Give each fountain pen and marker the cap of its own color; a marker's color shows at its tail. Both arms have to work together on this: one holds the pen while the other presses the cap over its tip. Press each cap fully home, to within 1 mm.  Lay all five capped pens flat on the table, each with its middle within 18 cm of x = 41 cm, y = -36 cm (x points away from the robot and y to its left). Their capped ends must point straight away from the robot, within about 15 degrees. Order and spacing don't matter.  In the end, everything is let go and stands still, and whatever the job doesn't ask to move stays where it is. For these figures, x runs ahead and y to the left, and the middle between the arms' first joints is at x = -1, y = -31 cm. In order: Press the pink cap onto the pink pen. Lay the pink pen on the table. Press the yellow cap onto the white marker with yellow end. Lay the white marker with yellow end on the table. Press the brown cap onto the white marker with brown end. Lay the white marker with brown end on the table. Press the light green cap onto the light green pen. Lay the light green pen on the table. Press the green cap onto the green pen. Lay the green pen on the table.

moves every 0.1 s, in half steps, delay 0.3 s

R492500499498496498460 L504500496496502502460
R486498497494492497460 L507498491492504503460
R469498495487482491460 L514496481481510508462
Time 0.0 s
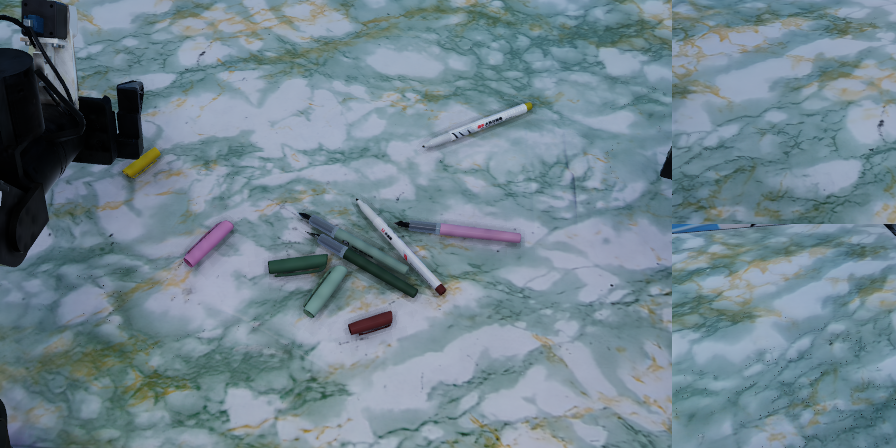C560 R598657365528538588596499470096 L439662381510545589599499489097

R453492493481474488473 L521490472473514513482
R435484494476464484483 L531490465466520517491
R427484495474460480500 L534502454458522518500
R425490491470458479500 L533518445450524521500
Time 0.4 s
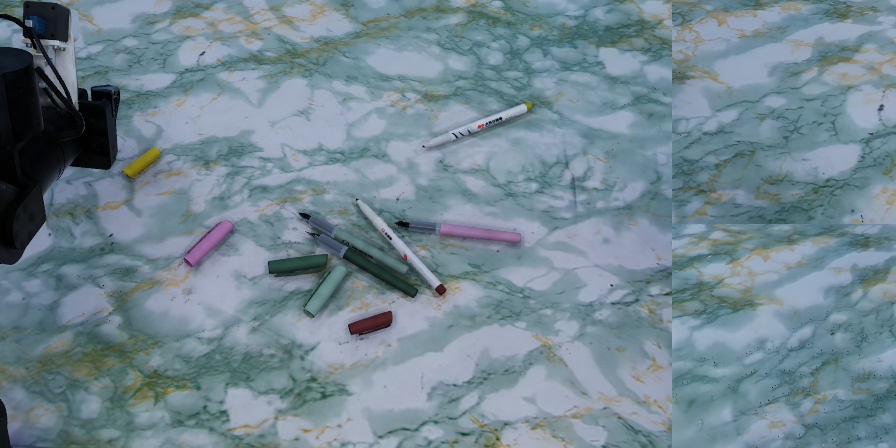C560 R595658363525543587597495475034 L440661379511550586599500487040

R424500485466458479500 L530522437446524521500
R426502483464458479500 L530520433446524521500
R428500481464458479500 L529514431446524521500
R428498479466456479500 L527512431446524521500
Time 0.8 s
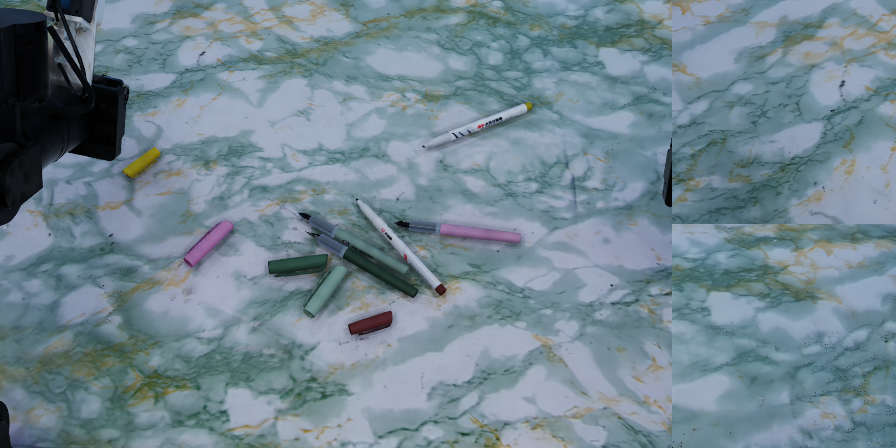C560 R584655363512551585599485496031 L445658375514565575597506477040

R427496477466456479500 L525510431448524523500
R427496477466456479500 L523512429446522523500
R427494477466458479500 L521516426444522526500
R429498475464458477500 L517516426444522526500
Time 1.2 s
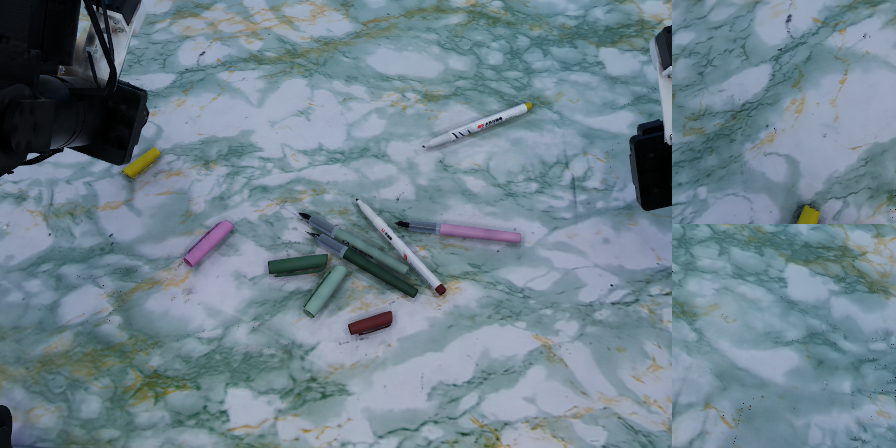C560 R575655362502562578596477516031 L450657369516579559593508465040

R431506471462458478500 L515512426446522525500
R435510468460458478500 L513510426446522525500
R434508466462458478500 L515506424446522525500
R434506466462456478500 L513504426448520525500
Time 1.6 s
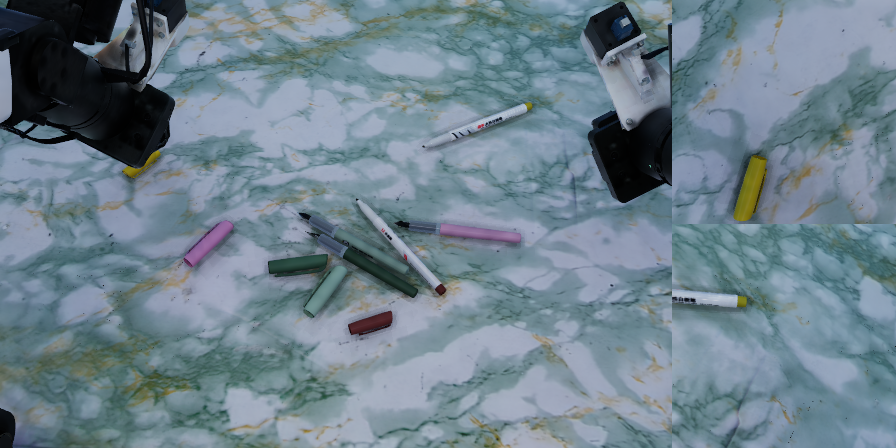C560 R562652361492574567586471542031 L457657362513592536587507451040

R434504466462456478500 L511502427450520525500
R436504464462458478500 L502502436458514520500
R436504462462458478500 L497500444464512518500
R438504460462458478500 L490500459473506513500
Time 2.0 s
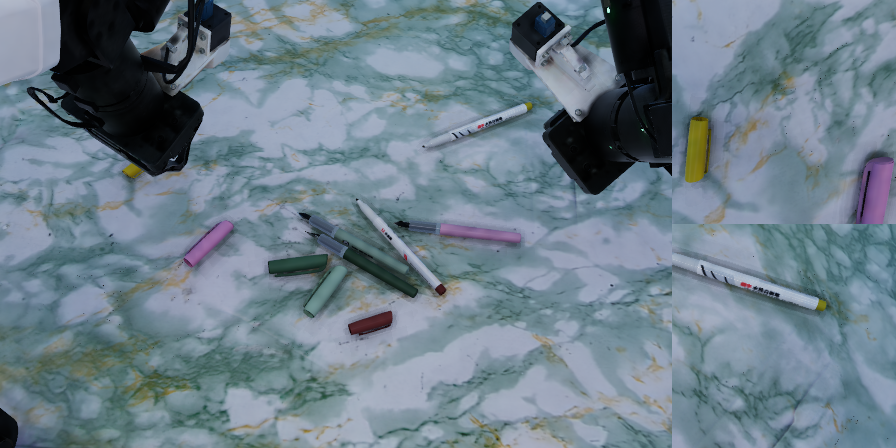C560 R551652360488585552572471563031 L461657355507599515581504441040

R440502460460458478500 L491500467481504510500
R442502459460458478500 L491500475487504507500
R443500455460456478500 L492500479489504507500
R447502453460458478500 L492500483490502505500
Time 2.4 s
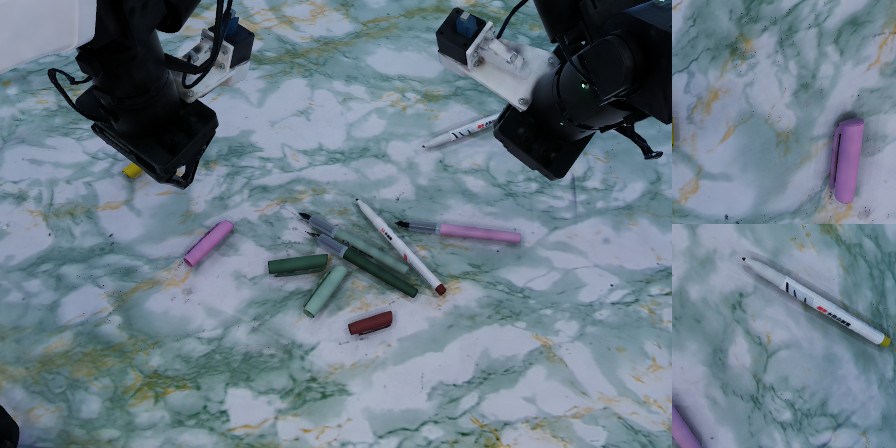C560 R539651359488592537555476580031 L462657351502600505578501438040

R455502452462462480500 L494500482490502505500
R467502453466468481500 L495500486492502505500
R477502454468472483500 L497500490494502503500
R482500458472476485500 L497500494
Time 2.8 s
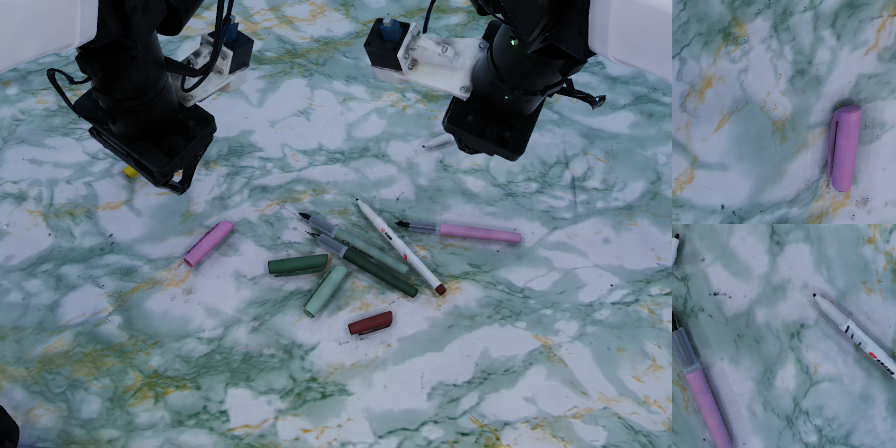C560 R529650358490597523538482591031 L462657350501600503578501437040

R484500461475480486500
R486502463477482488500
R489502465477484490500
R493502469481488492500
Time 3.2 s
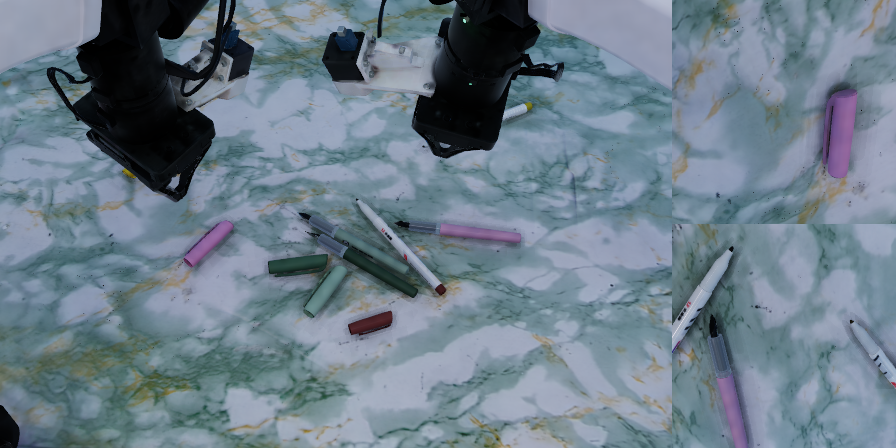C560 R524650357494599513526489596031 L461657348499600500577500436040

R491500469481488492500
R489500469481486492500
R489500471483488492500
R495502470483490494500
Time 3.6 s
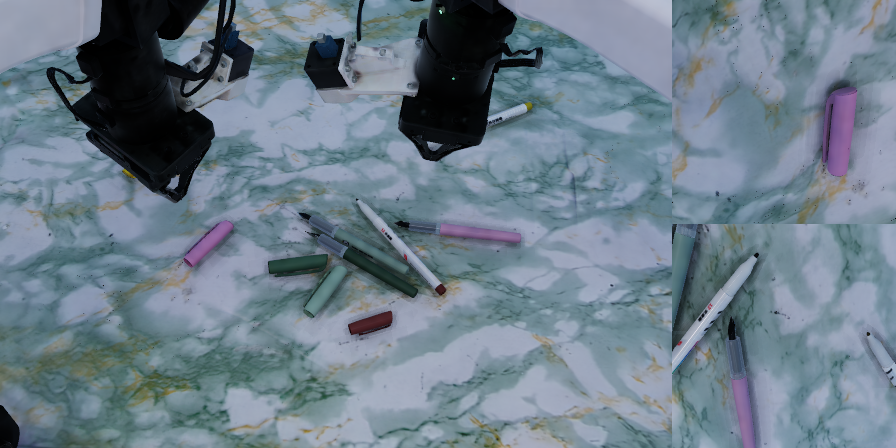C560 R521650356497600508520493598031 L461657348499600500577500436040

R501504470485492493500
R503502474487494495500
R502502476487496495500
R502502476489496495500
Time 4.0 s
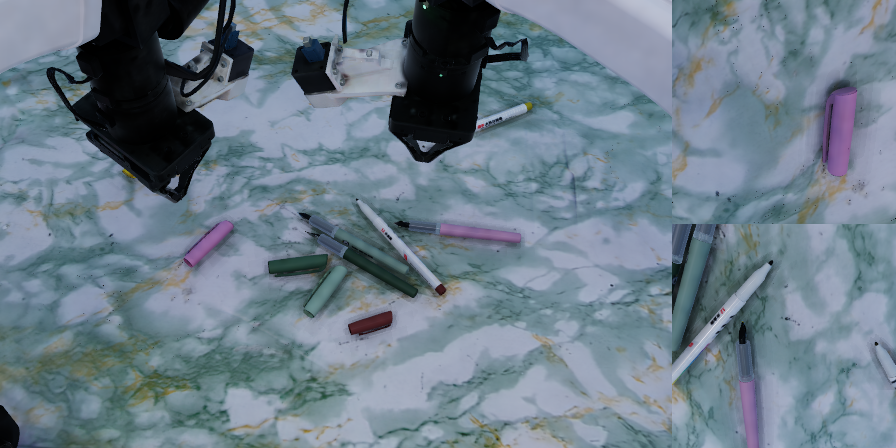C560 R519649355498600505516495599031 L461657348499600500577500436040

R500502480490496497500
R500502484494498499500
R501502492
hold
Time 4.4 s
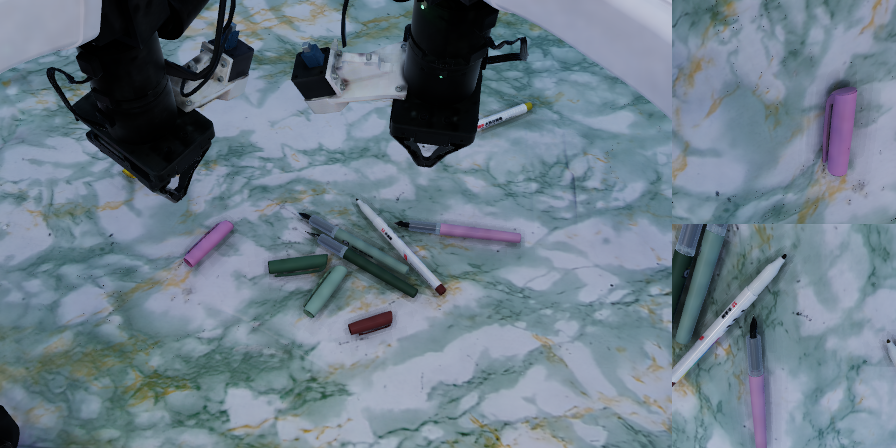C560 R520650353500600502515498599031 L461657348499600500577500436040

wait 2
L512504497
L523506492
L539522484
L550536477500500500500
L536556480
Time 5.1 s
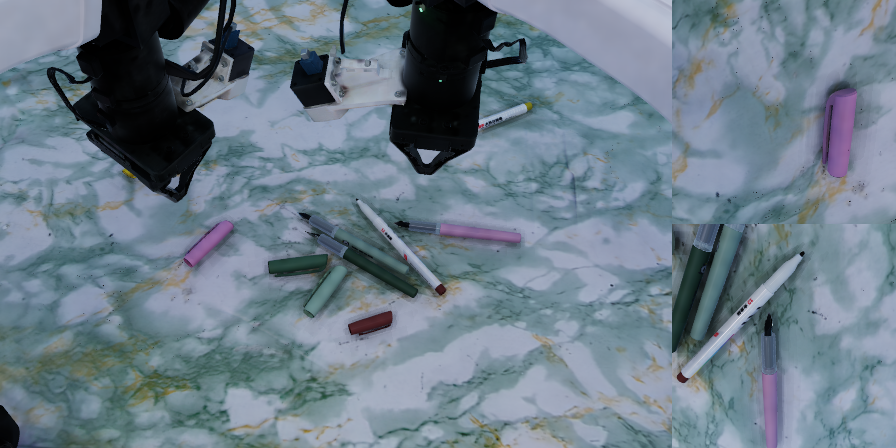C560 R520650352500600500514500599031 L462657348500600500577500436040

L519564486
L506560495500494502500
R498496502 L504542502
R498496502 L502534504
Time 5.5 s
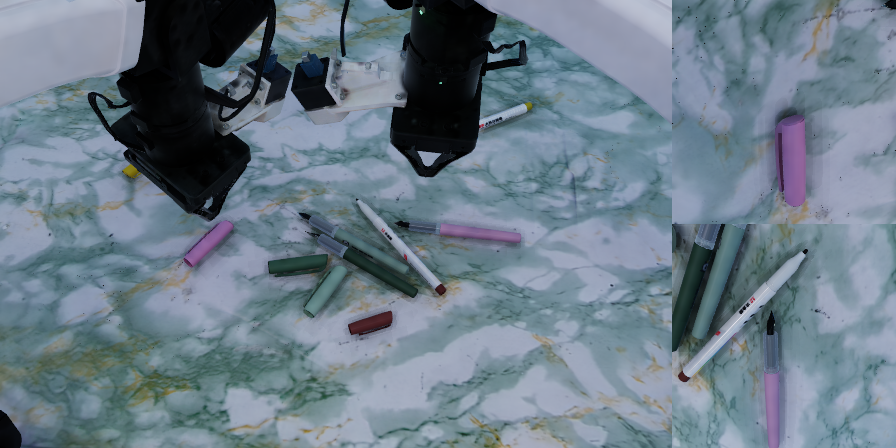C560 R520650352500600499514501599031 L469663344500600500574500433040

L500532502
L498534496
L495532494
L496530496
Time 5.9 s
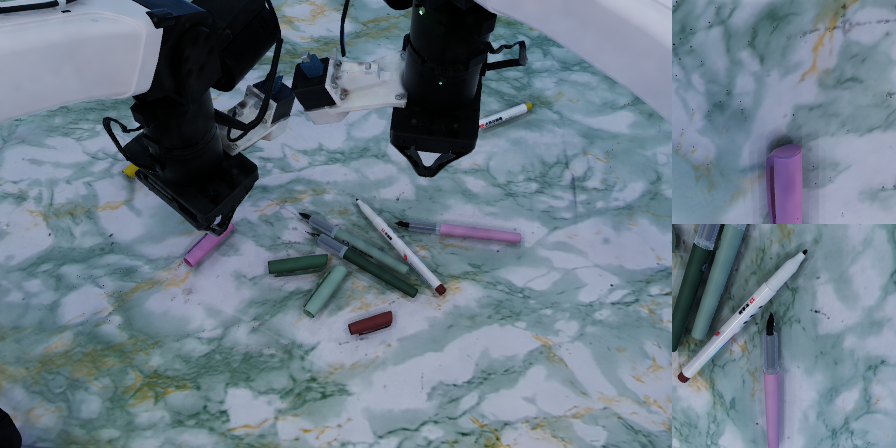C560 R520650352500600500514500599031 L470668345501600501575500434040

L496524496
L495524494
L495526494
L495524492
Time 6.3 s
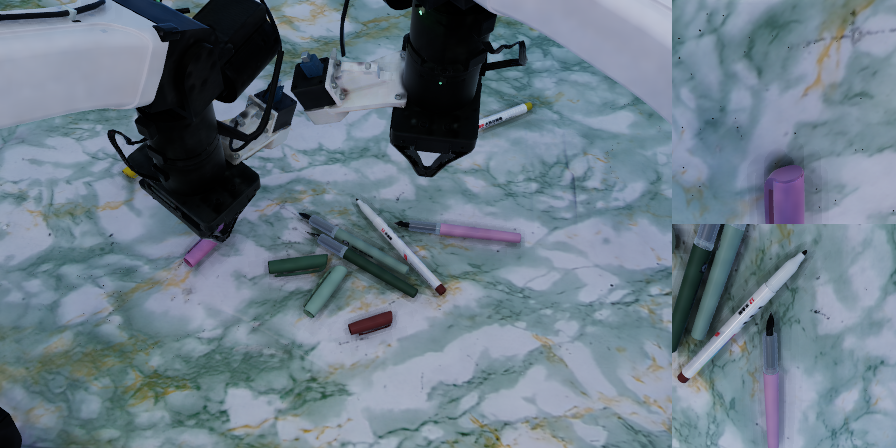C560 R520650352500600500514500599031 L470672345501600501576500434040

L493518493
L493512493
L493510493
L493510493
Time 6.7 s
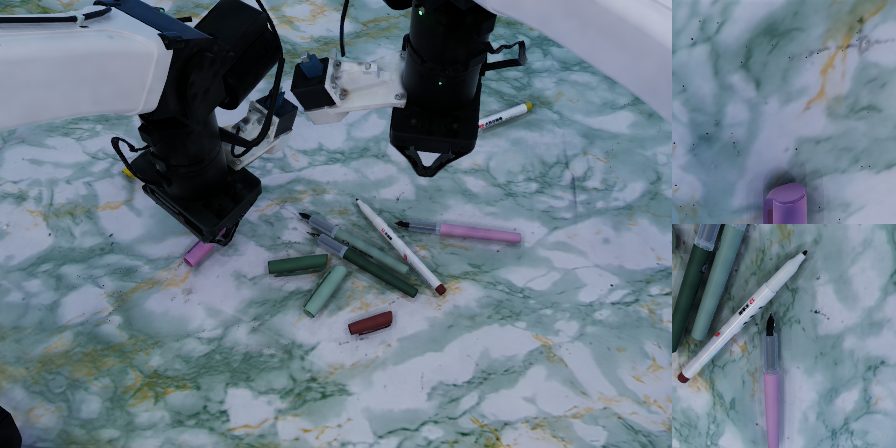C560 R520650352500600500514500599031 L470674346501600501576500435040

L493510491
L493508493
L495506494
L498504498
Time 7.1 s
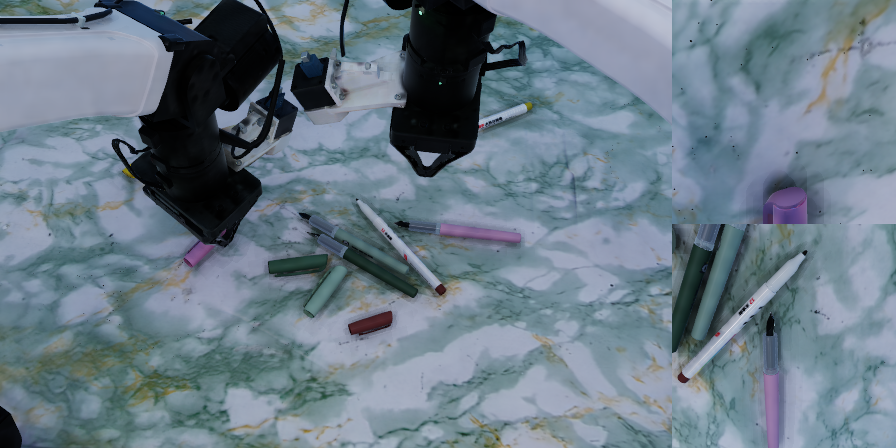C560 R520650352500600500514500599031 L470674345501600501576500435040

hold
hold
hold
L500502500
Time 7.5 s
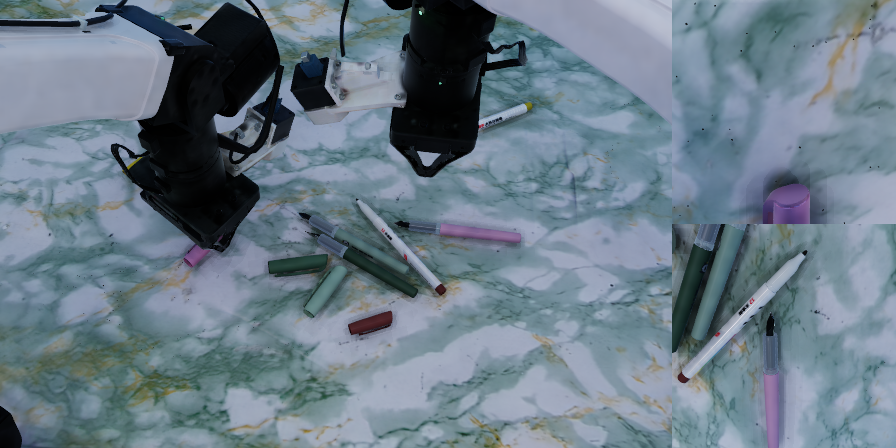C560 R520650352500600500514500599031 L469675345500600500576500435040

L500506500
L500508500
L500510500
L502508500
L502508502
L502508502
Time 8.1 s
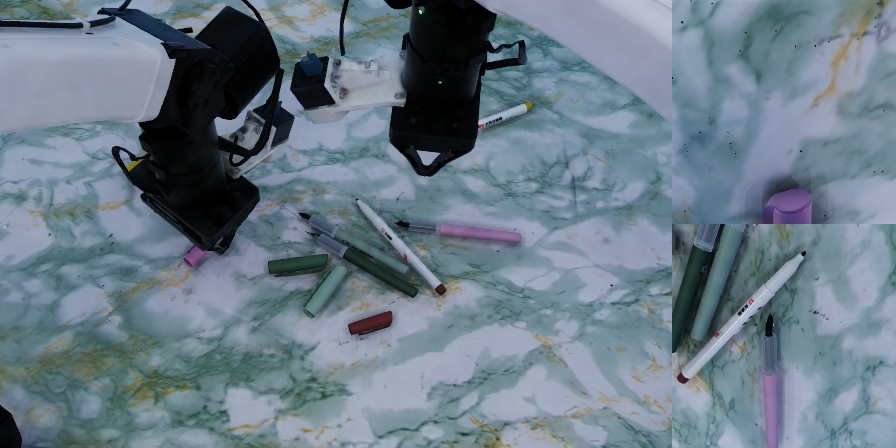C560 R520650352500600500514500599031 L469676345499600500576501436040

L502508502
L502510500
L502508502
L502510502
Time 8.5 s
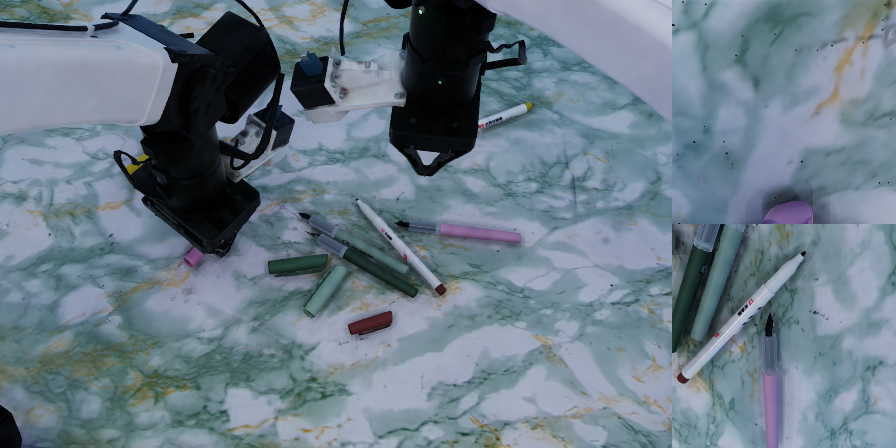C560 R520650352500600500514500599031 L469678345499600500576500436040

L500500500
L500500500
hold
hold
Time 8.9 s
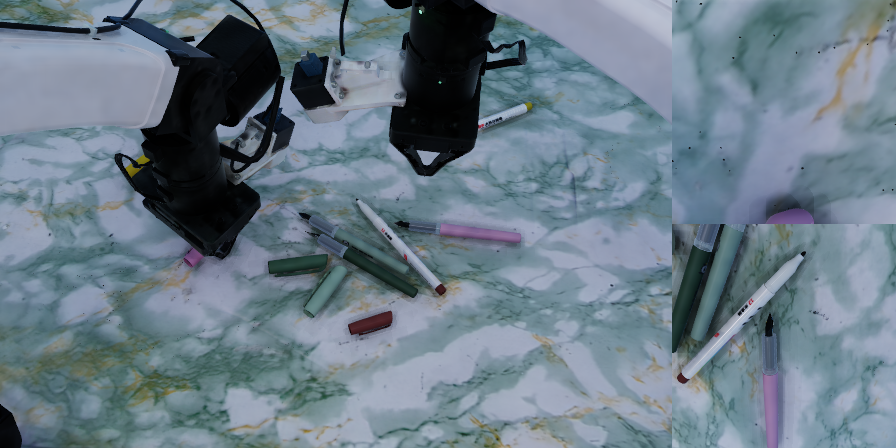C560 R520650352500600500514500599031 L469678345499600500576501436040

L500500502500500500460
L500498502500500500460
L500498502500500500483
L500498502500500500484
L500490502500500500484
L500482502500500500484
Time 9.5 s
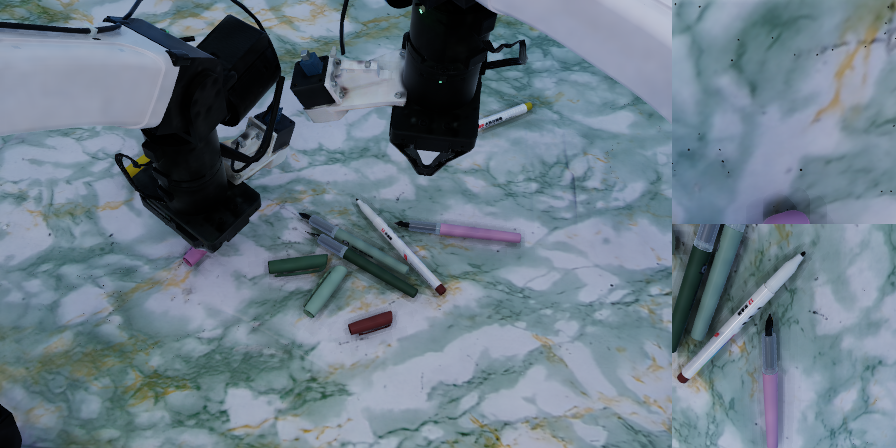C560 R520650352500600500514500599031 L469678345500600500576500436017

L502468504502496496490
L505452510501492494490
L514446521504480483490
L523442530508472475490
L527448533507462467490
L530454539506458461490
L537456545508454457490
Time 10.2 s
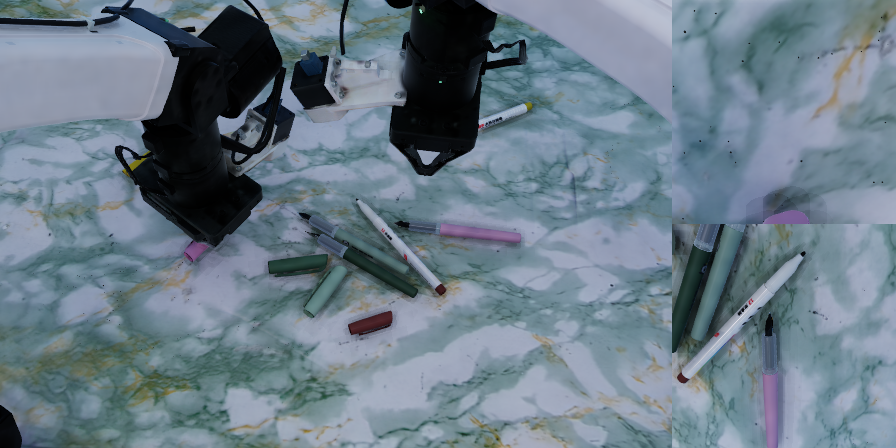C560 R520650352500600500514500599031 L470676345501600500579499439017

L541454548510454455490
L545452550512454455490
L543454548512454455490
R512506495 L541458546512454455490
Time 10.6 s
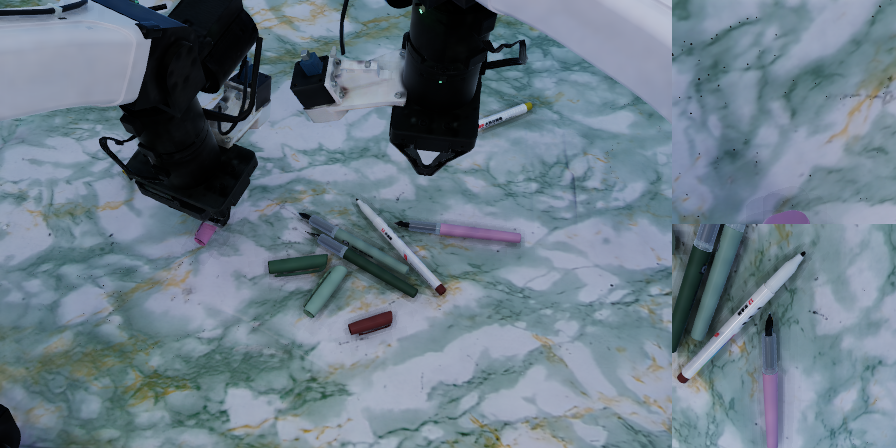C560 R520650352500600500514500599031 L472672350516599503590487459017

R521510492 L539458546512454455490
R542524482 L539454550511452453490
R560538478498498498500 L540450554513452452490
R555560483 L540448556513452452490
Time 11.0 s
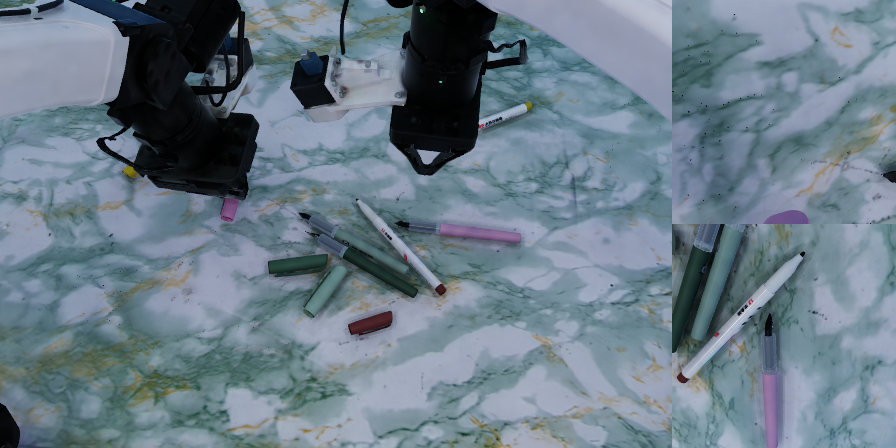C560 R520650351500600500514500599031 L477670355531595511594472479017

R542574496 L540446558515454452490
R519586506 L538444559516456454490
R507586511 L534444555516458456490
R501572514 L529444549514466462490
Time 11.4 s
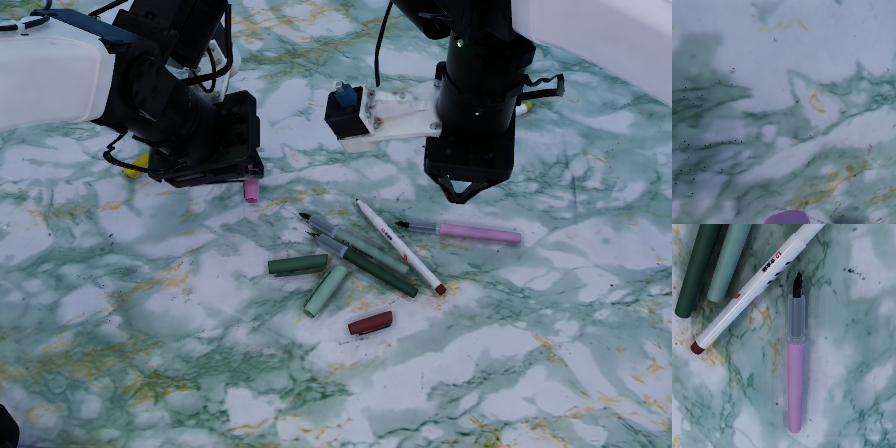C560 R528656346501600498514501599031 L481668360542588522590457500017

R501568514 L529444549517468464490
R505566508 L529444547517470466490
R506566503 L526446544515472468490
R510560501496498496500 L520450536516478474490
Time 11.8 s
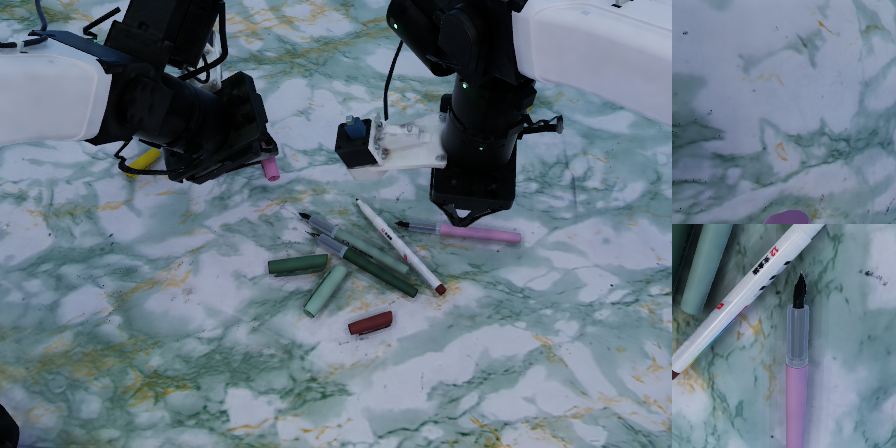C560 R528664347499600501513499599031 L484666365549581533582444516017

R512558499494498497500 L519450534516480476490
R512554497493498495500 L519454532516482476490
R514554495491500495500 L519452532516480476490
R515554492491500495500 L519452534516480476490
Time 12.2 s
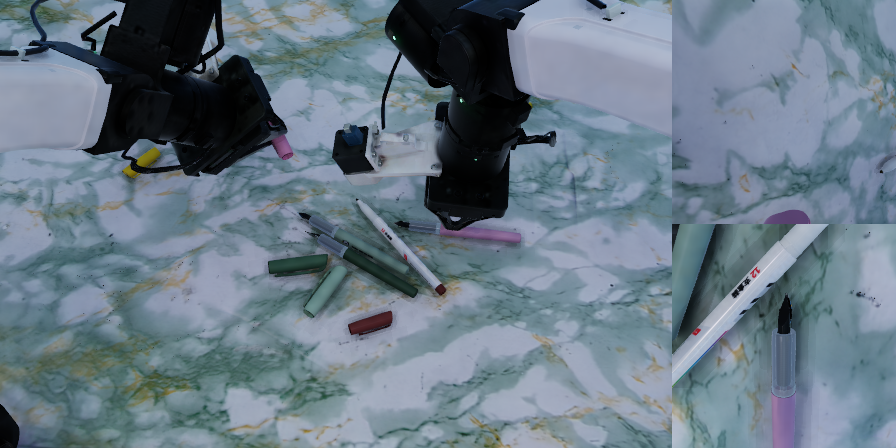C560 R527667348498600503513497599031 L485664369552576540573437525017

R515552490489500493500 L517456528514486483490
R515550490489500493500 L517456526514488483490
R515550492491500495500 L514460525515488485490
R515546492491500495500 L512464521513490487490
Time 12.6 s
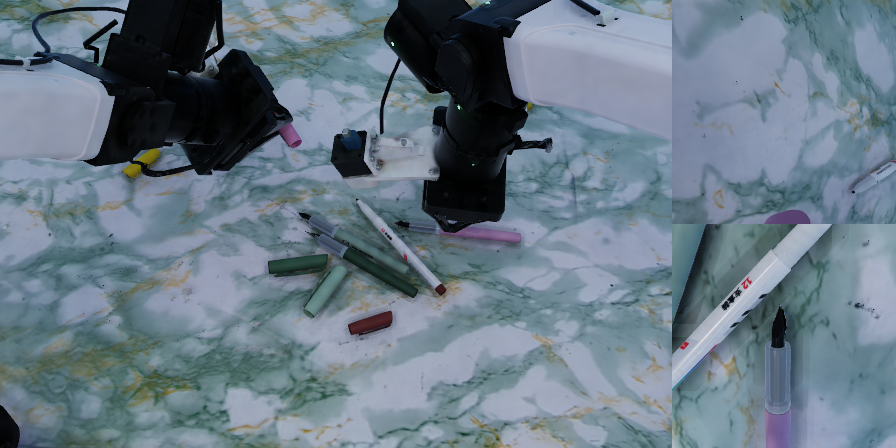C560 R527670348498600504513496599031 L487663372553571546565431531017

R515542490491500495500 L510466519513494489490
R515540490491500495500 L510468515511498491490
R517538490491500495500 L507470513511498493490
R517538488489500493500 L507472511512500495490
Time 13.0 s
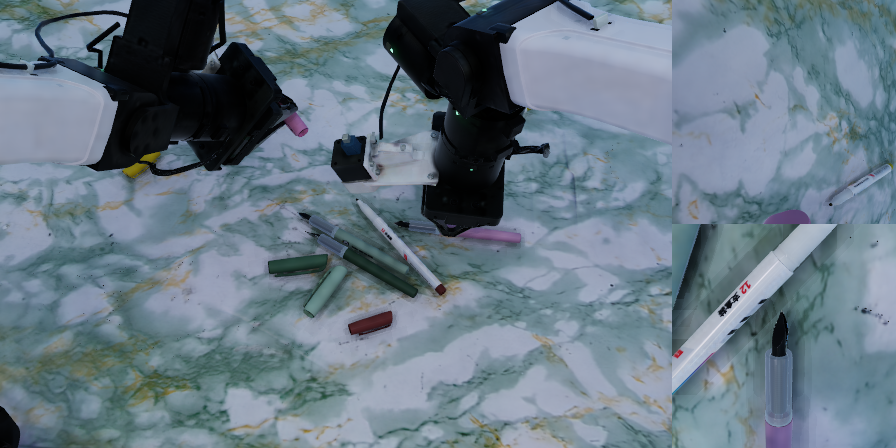C560 R527671348498600504513496599031 L488661373553568550561428533017

R517538488489500493500 L507472511512500495490
R515534490491500495500 L507474509510500495490
R511522493494500497500 L505478508508502497490
R504508498 L504484504506500497490
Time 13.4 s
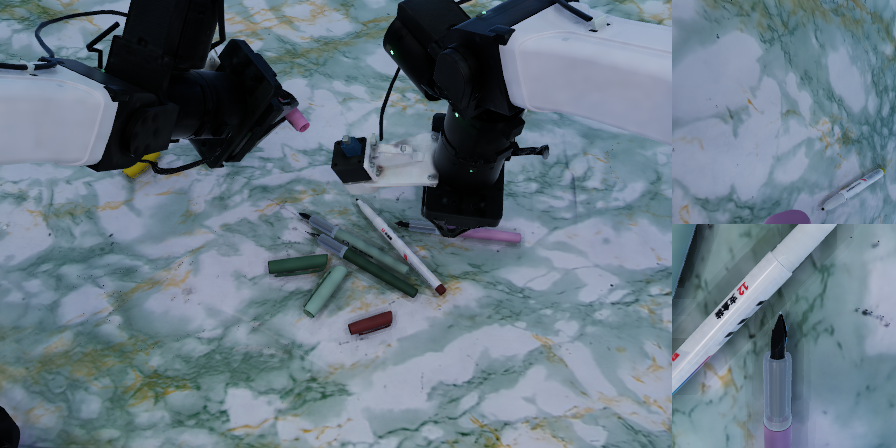C560 R527672348498600503513497599031 L488660374554567551560427533017

L502488504
L502492502
hold
hold
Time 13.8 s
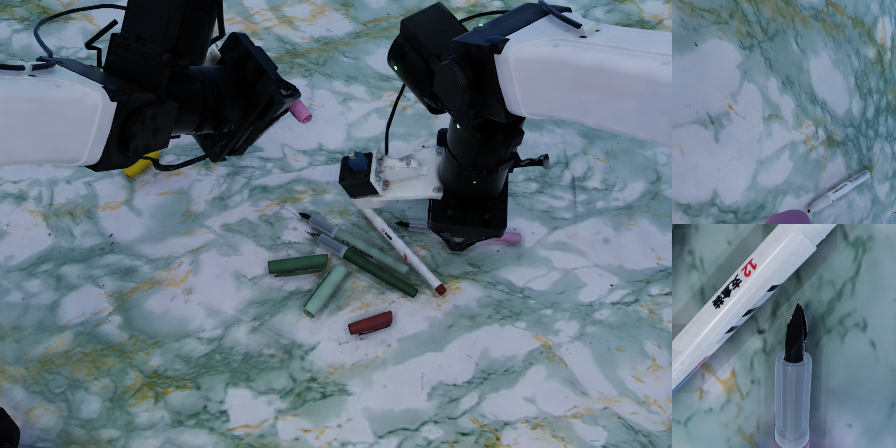C560 R529676347501600500513500599031 L489658375555564554558425531017

hold
R498502500
R498504500
R498506502
R498508500
R498510500
R500510498
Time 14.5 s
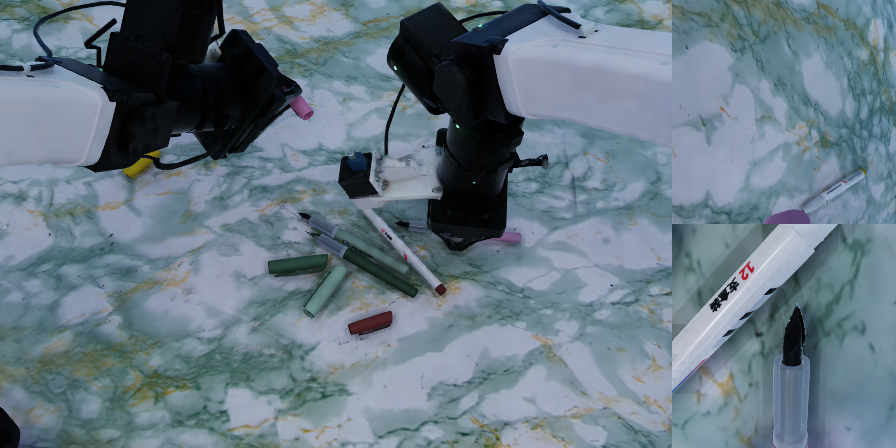C560 R529676347500600500513500599031 L489657375555564554558424530017

R500512498
R502512496
R501514494
R500500500
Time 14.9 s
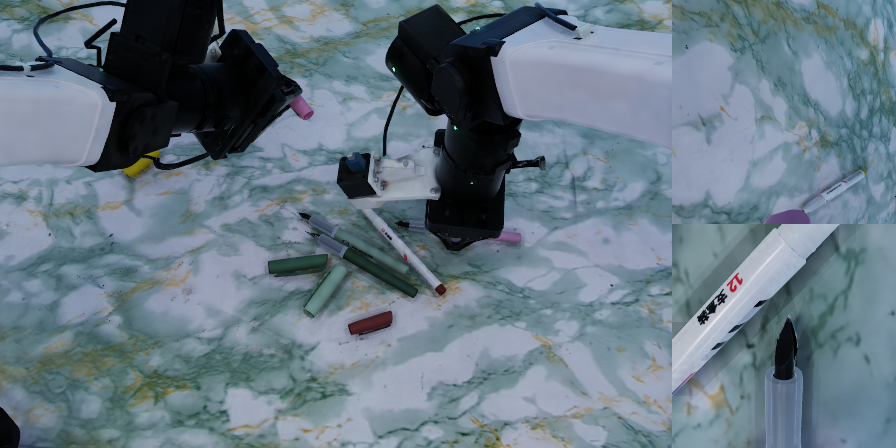C560 R529677348500600500513500599031 L489657375555564554558424530017

R500500500500500500500
R500498500
hold
R500498500500500500469
R500496500500500500469
R500498500500500500489
R500496500500500500490
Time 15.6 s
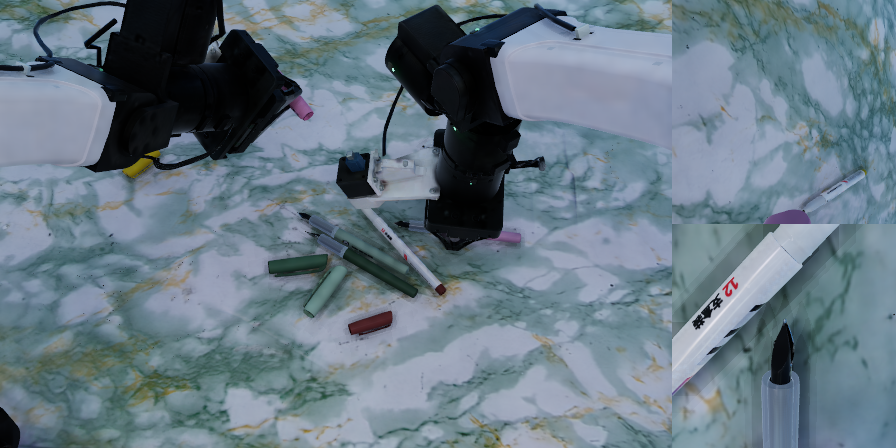C560 R529678348500600501513499599021 L489658375555564554558425530017

R500490500500500500490
R500482500500500500490
R500462500
R498442502
R498426502500502502490
R498416498
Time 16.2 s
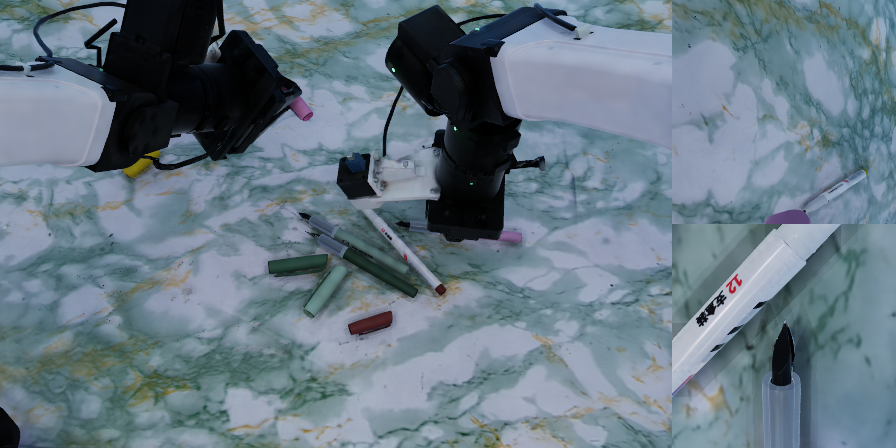C560 R529677348501600500513500599010 L489658375555564554558425531017

R495420494496514504490
R493428491491524507490
R487442487485536510490
R484454483481544510490
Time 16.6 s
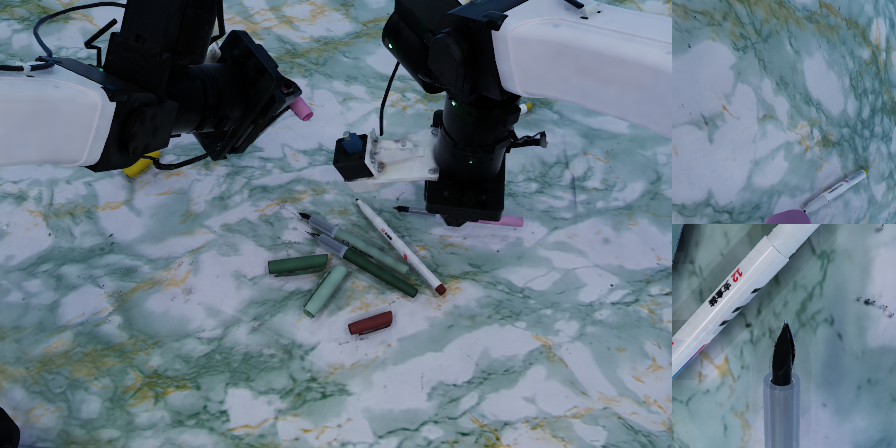C560 R528669349501600499513501599010 L489658375555564554558425531017

R482466480475548511490 L506500495500498496490
R482476478473550511490 L511500493501496490490
R480484478469552509490 L526500481502488480490
R480482480469554509490 L535502472503482470490
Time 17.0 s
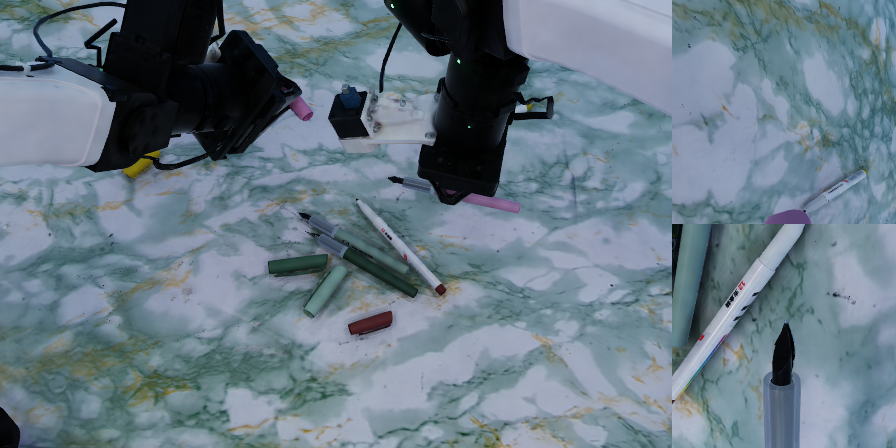C560 R526662349495600495527506596010 L489658375555564554558425531017

R484484483477540508490 L528498481503484474490
R486484483480536506490 L527488491505482473490
R486484485482532506490 L524480500507480473490
R485484489484530506490 L523488494506482475490
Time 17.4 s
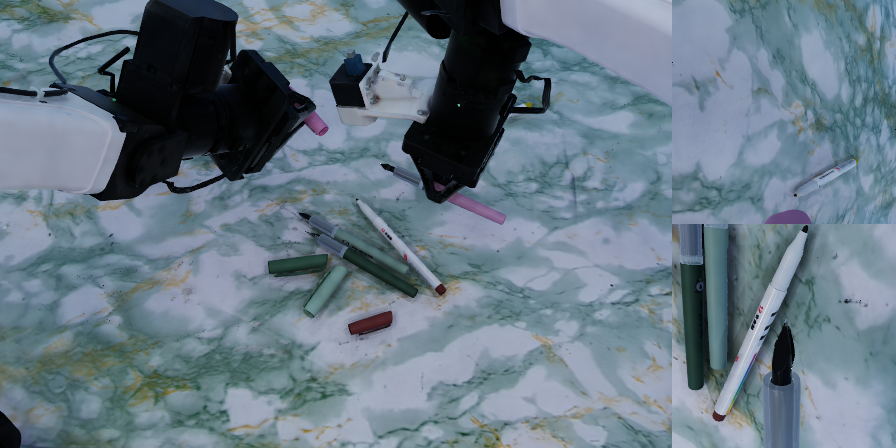C560 R522659348487598485549520585010 L494660369558561555550421535017

R487488493486524505490 L519494492504486482490
R493492493488518505490 L512494497505488485490
R495492494490514503490 L508498499503490490490
R495492494492514503490 L508504495501492494490
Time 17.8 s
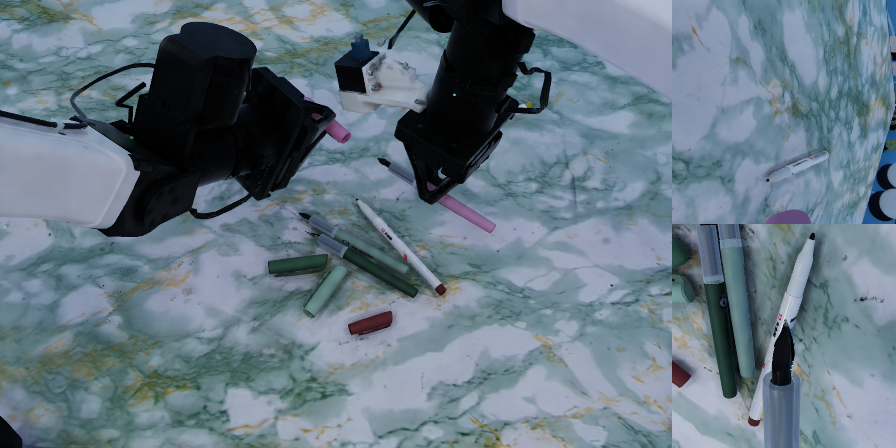C560 R521658347483597481558525578010 L498658368560554559540416536017

R493492495492512503490 L509506491502494496490
R494492497494510503490 L507508491
R496494496494508503490 L503510492
R498494498496506502490 L503512494
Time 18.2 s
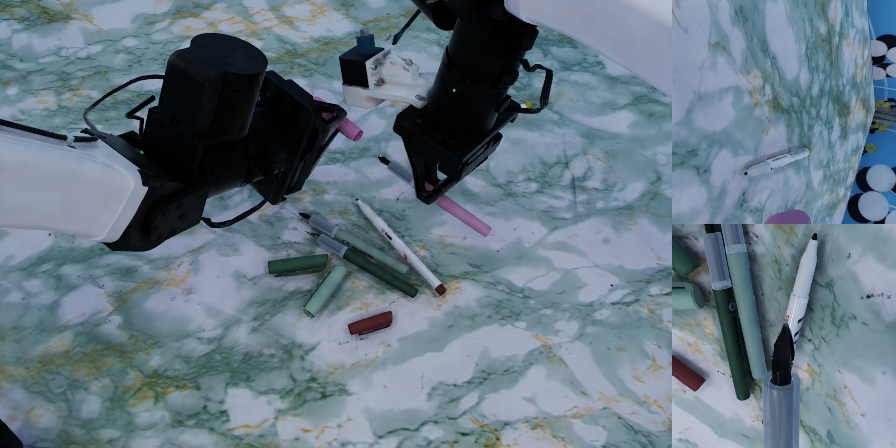C560 R521658346481596479562529573010 L500656367560550562535413536017

R498496498496506500490 L500512496
R498496498 L498512496
R498496498 L496514498
L496514498
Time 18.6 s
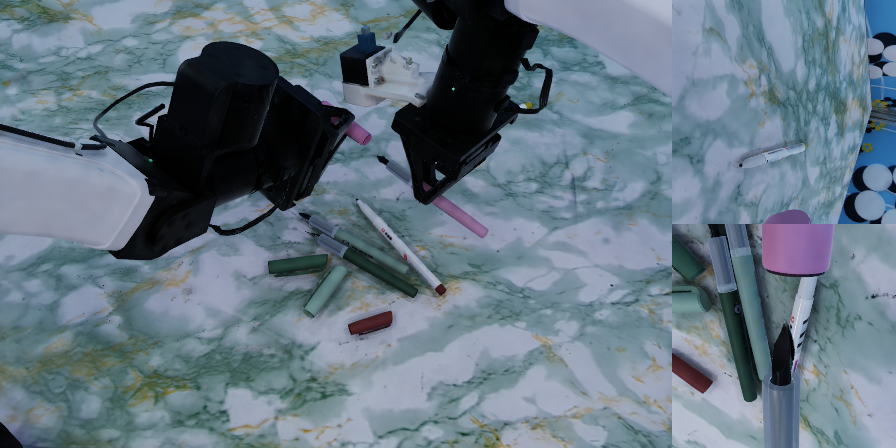C560 R520657346480595478563530572010 L502656365560549563534413536017

L496512498
L496512498
L496512498
L498510500
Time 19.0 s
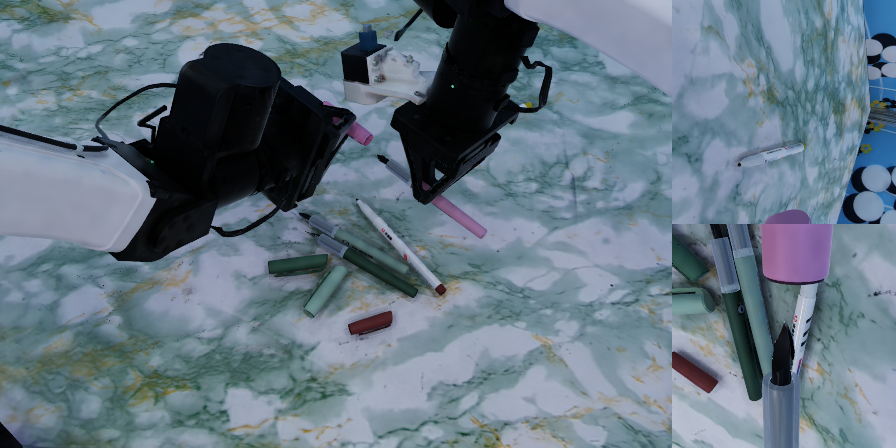C560 R520657346479595477564531570010 L502656365560549564533413536017

L500508500
L500508500
L500508500
L500504500
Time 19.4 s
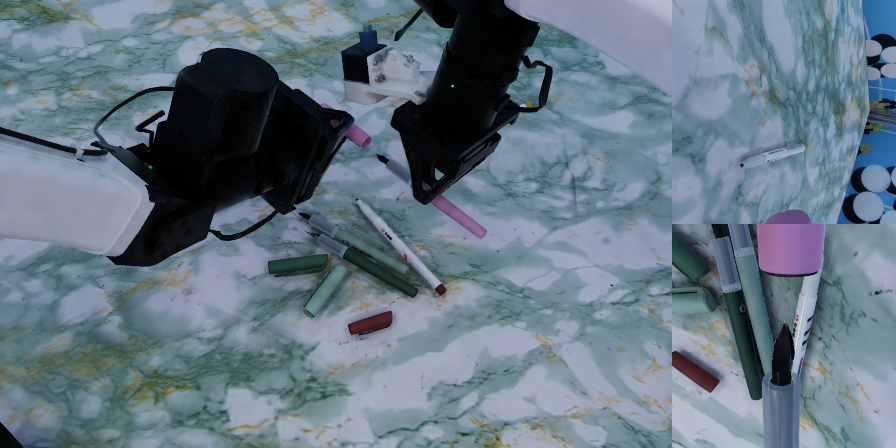C560 R520657346479595477565531570010 L502656365560549564533413536017

hold
hold
hold
L500500496
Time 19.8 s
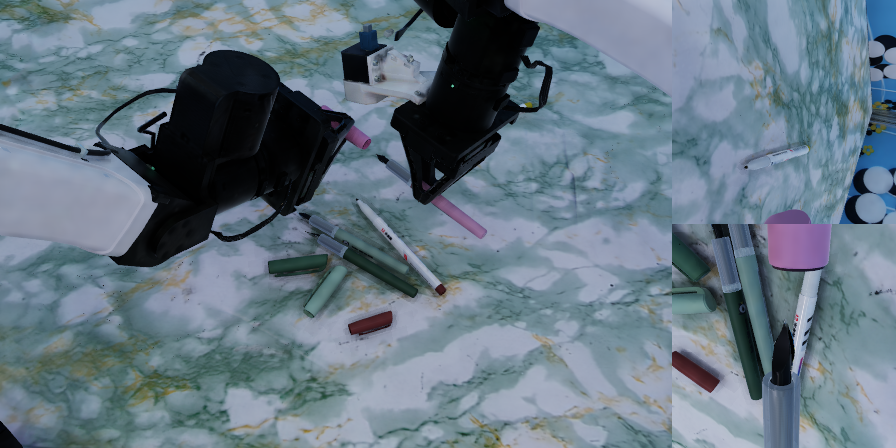C560 R520657346479595477565531570010 L502657365559549564533413536017

L501500492
L503498488
L503496488
L501494494
L500490498
L498490498
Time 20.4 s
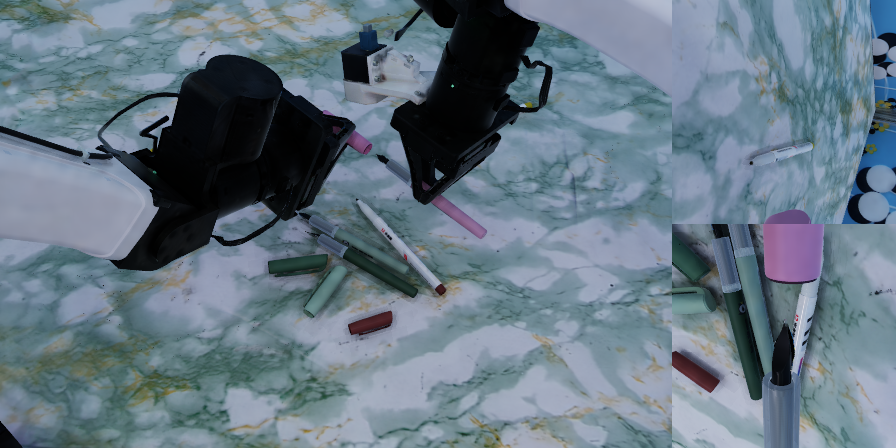C560 R520657346479595477565531570010 L502658364559550563534413536017

L498490498
L500490498
L500488500
L500490500
